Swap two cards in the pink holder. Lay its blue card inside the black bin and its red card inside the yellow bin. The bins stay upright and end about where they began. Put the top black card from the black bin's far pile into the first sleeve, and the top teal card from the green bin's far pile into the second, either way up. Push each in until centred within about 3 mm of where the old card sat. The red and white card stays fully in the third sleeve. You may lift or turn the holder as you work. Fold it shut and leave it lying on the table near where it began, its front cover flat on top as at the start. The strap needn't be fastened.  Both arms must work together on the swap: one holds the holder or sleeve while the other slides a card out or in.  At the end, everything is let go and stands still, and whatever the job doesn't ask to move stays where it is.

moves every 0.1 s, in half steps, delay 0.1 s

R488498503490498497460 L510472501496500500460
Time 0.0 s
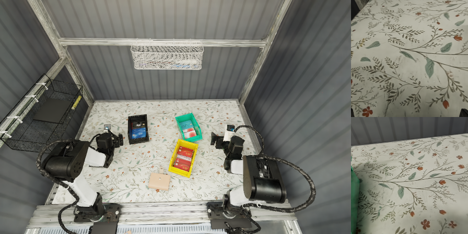C551 R560693374492534594599514503096 L395705381474543586596515522096

R476494507480494495460 L520444501494500498460
R465486512474492493460 L524416503492500498460
R475482513480494493481 L518430505494498498480
R470494506469494490490 L522466497474496495490
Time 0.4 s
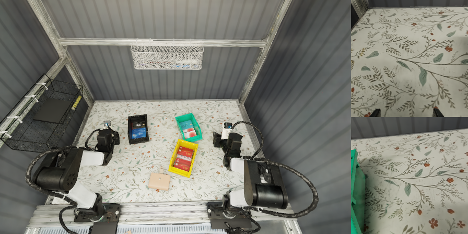C551 R556691376489540591599513506044 L398694382476542587597513521043

R462506502457492488500 L529502488454494491500
R448496507451490483500 L543504486445496487500
R446490507449490483500 L547496485443496485500
R450500499443490481500 L550502475439494485500
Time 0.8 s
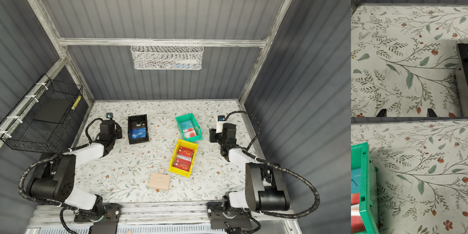C551 R548688379486554583599510510039 L405689385479555580598511518038

R454516491437490480500 L554514469433496484500
R455524485433490480500 L560528463429496484500
R453520481435490480500 L560534459427496484500
R453514479435488480500 L561530455427496486500
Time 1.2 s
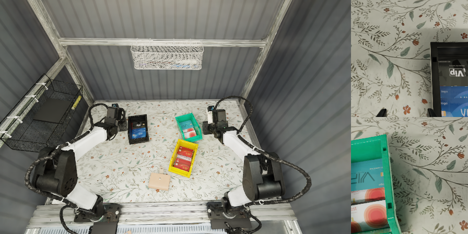C551 R538685383485574566599506515039 L415685387484574565598507516038

R455510477437490480500 L559520455429496484500
R457508476437490480500 L553516453431498486500
R462508472441490481500 L543516450435498486500
R476510467451494483500 L531518448444498491500
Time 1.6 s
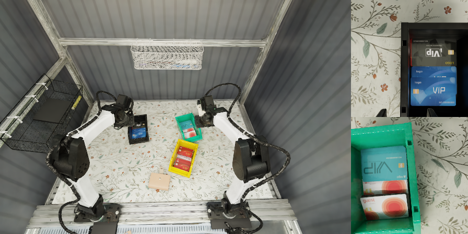C551 R529683387487589545598503522039 L425684388491590543599502515038

R486510463457496486500 L527516449454498493500
R492508463465498488500 L525512453462498496500
R491502473470498490500 L524506463470498498500
R491502475474498491500 L520504469474498499500
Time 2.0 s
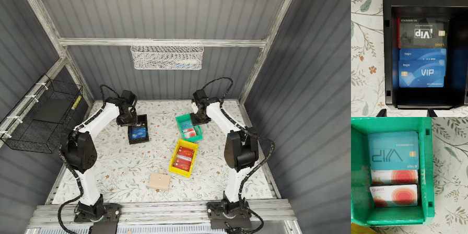C551 R525684386491595529597502525039 L430685386496596528599500515038

R491502479476498491500 L516504473478498501500
R493502482478498491500 L513504475478498501500
R493502482478498493500 L515502477480498501500
R495502482480498493500 L513504477480498501500
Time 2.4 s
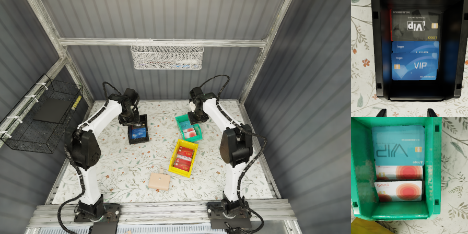C551 R522683386492597522596502526039 L433684385497597523599499516038

R497502480484498493500 L507506476484500501500
R499504480488498495500 L501508476486500501500
R499504480490498495500 L499508478488500503500
R501502484492500496500 L497508480488498503500
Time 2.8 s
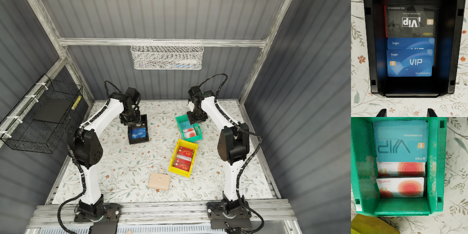C551 R522683385494598518596501527039 L435684384498598520599499515038

R501502486492500496500 L497506482488498503500
R501502490494500498500 L499506486490500501500
R500502494 L499504490494500502500
L498502492
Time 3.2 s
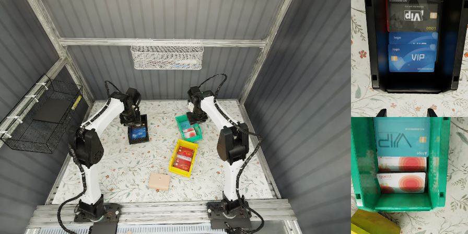C551 R522683384495599515596501527039 L434684383497599516599500516038

hold
hold
hold
hold
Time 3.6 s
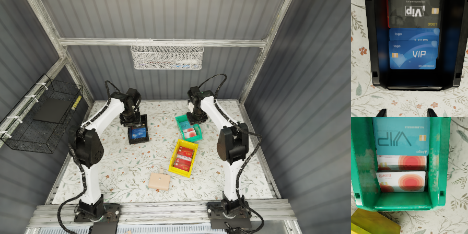C551 R522683383495599514596501527039 L434684382497599515599501516038

R513516521498500498500 L475516509496500500500
R528532540494500498500 L451532515490500497500
R533540546490498497500 L443542519488502497500
R543548551488498497500 L441552519488502499500
R545548551486496497500 L453554515490504497500
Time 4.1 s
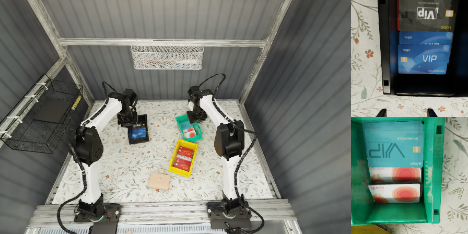C551 R524688390496599512596500526039 L428689383497599510598501518038

R536538542488496499500 L471546510494506498500
R520540541492494506500 L484552507496506498495
R508542539495494514500 L492558504498506498495
R495546546499496522500 L494546504500504498494
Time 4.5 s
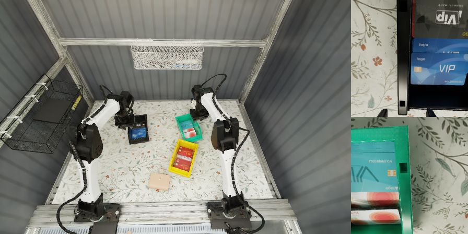C551 R529695399497600509597500526039 L424695384498600506598501517035

R487552549499496526500 L496530508500504498494
R488538537501496522500 L495514510502504498494
R483536523496496530500 L494508508502502500494
R479532511492496540500 L494508508502502500494
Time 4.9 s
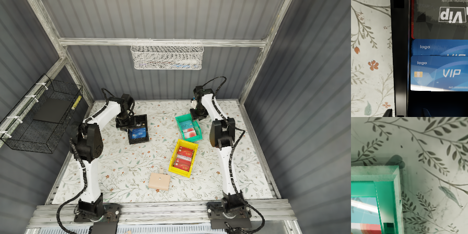C551 R528703405489599508596509526039 L424699384498600506599501516027

R483524509492498536500 L494508506500502500494
R484530505490498535500 L494508504500502500494
R480528499490496533500 L494506500500502500494
R478518499494496528500 L498504500500500500494
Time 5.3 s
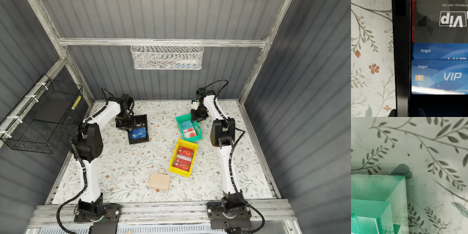C551 R526708407475597503594523525039 L423700385498600507599500516019

R482516499495496526500 L500502498500500500494
R486516499497496522500 L500498498500500500494
R490518499495496520500 L500500498500500500495
R494522500497496516500 L502500498500500500495
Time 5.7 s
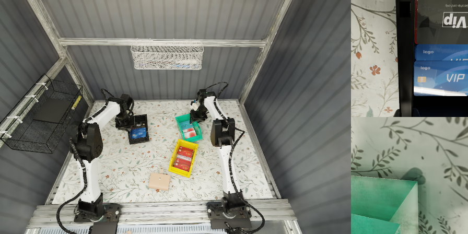C551 R524710406467594500591532525039 L423700385498600506599501516011

R496524498497496512500
R496520498497498510500
R498522498498498508500
R498520496498498508500 L502500498500500500507
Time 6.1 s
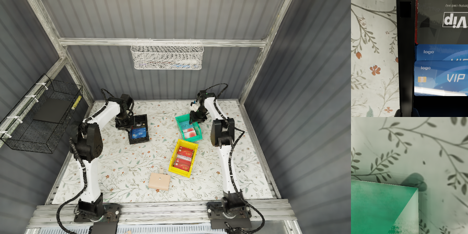C551 R523712407464593500590535525039 L423700385498600506599501516010

R500520496496498508500
R500518494496498508500
R500512496498498508500
R500510496498498506500
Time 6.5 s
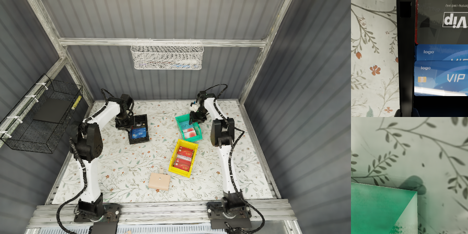C551 R523713407464593500590535525039 L423700385498600507599501516010

R500510496498498506500
R500510494498498506500
R500510494
R502508494
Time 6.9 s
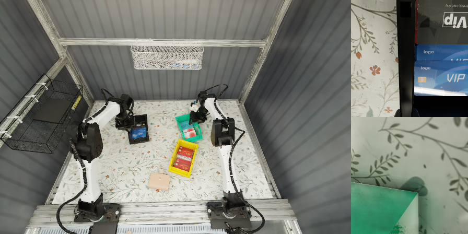C551 R523713407461592499589538525039 L423700385498600507599501516010

R502506496
R504506496498498494500
R504506496498498494500
R506506496498500494500
R509506488498500494500 L501498484500500500504
R509506480498500494500 L504500470
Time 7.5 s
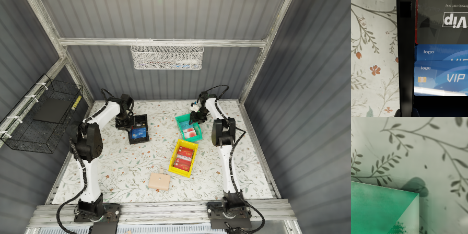C551 R523713407458591499588541525039 L423700385498600507599500516010

R511506477498500494500 L502500470
R514506473496500494500 L501500476
R511506479494500494500 L503498484494500502528
R511506483494500496500 L503498484494500502528
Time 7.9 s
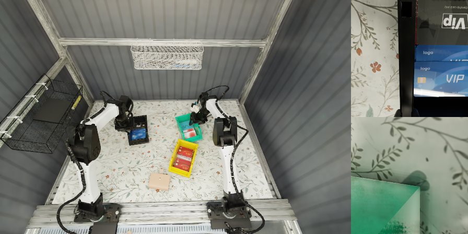C551 R523713405458591501588540526039 L423700383499600509599500516015

R509506484494500496500 L503498486494500500518
R509506484494500496500 L502496492
R507506484494500496500 L502494496
R509506484492500496500 L502494498
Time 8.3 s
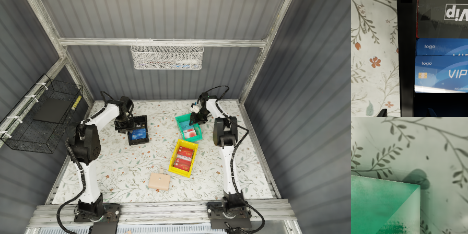C551 R523713405458591501588540526039 L423701381499600506599500515037

R507504484492500496500 L502494502
R507502484492500496500 L502494506
R507494486492500496500 L502494506
R509486486492500496500 L502494508
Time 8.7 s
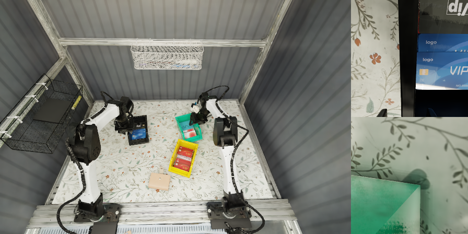C551 R523713405459591501588540526039 L423701380499600505599501515037

R511474491495500488500 L502494506
R512462499499500482500 L502496506
R514434503510502472500
R514408503516502465500
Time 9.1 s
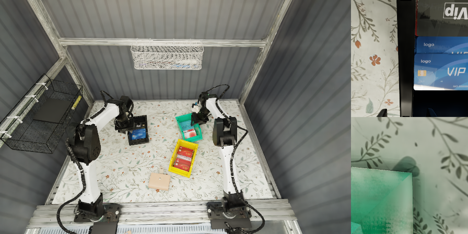C551 R526712404467594498591533526039 L423700381499600506599500515037

R506418500514502473500
R504386502522502473528
R504366504528502474528
R504372504527504480515
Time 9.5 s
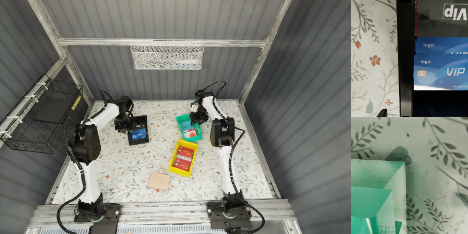C551 R528709402484599499594516529058 L423700381499600506599500516037

R496388506527488487500
R494416506520472493500
R490436503516460497500
R484444501514450497500
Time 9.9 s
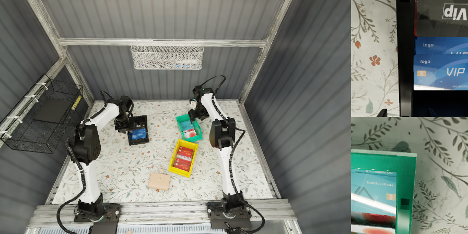C551 R528700402493600505593505537066 L423700381499600506599500515037

R478452499514446499500
R474454499514442499500
R472454500514442499500
R474454501514442499500
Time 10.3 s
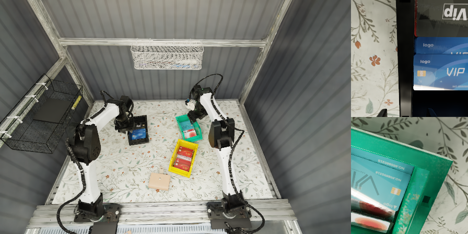C551 R527699401495600505580501559066 L423700381499600506599500515037

R474454499512442501500
R474454499512442501500
R474456499512442501500
R472456498512442501500
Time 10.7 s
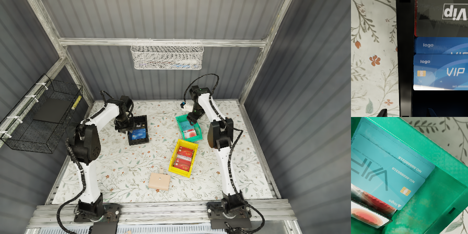C551 R526699400497600505561498579066 L423700381499600506599500515037

R472456498512442501500
R472456498512442501500
R472456498512442501500
R466456496512440501500
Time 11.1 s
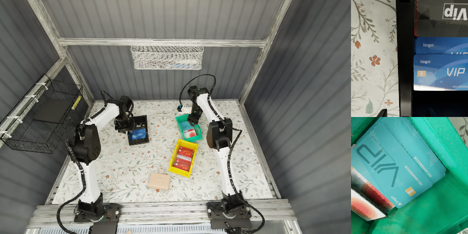C551 R525699400500600505537495593066 L423700381499600506599500515037

R460456494512438503500
R456458492510438505500
R456458492510438505500
R458460492510438505500
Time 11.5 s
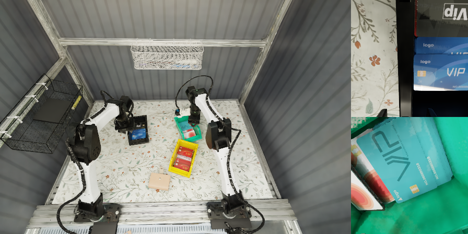C551 R523699399502600507509493599066 L423700381499600506599500515037

R464460494510440505500
R466460494508442504500
R472458496510458507500
R476456501510474509500
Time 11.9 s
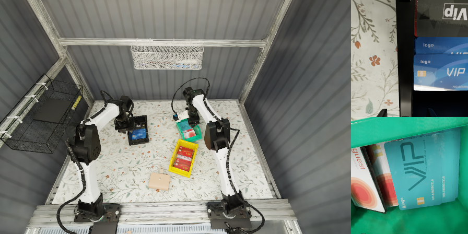C551 R521700398503600507481494598066 L423700381499600506599500515037

R482456501510488509500
R482452503509494511500
R482452503509496511500
R482452503509498511500
